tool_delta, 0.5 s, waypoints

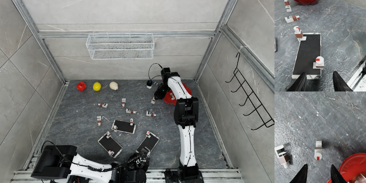R 141 787 618, -30 94 16, 47 0 88, 40. L 38 806 212, 53 53 67, 79 0 -62, 44. Camera 879, 0 76 65, 100 0 0

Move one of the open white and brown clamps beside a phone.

R504503537498501498499 L500500500500500500500
